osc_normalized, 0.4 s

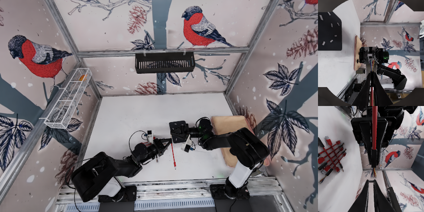R 282 -7 176, 4 100 -2, 3 2 100, 12. L 227 16 181, 50 -87 -2, 1 -1 100, 7. Camera -101 73 891, 64 0 -77, -2 -100 -1

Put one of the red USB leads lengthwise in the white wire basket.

[0.001, 0.000, 0.002, 0.000, 0.000, 0.000, 1.00, 0.000, 0.000, 0.000, 0.000, 0.000, 0.000, 1.00]
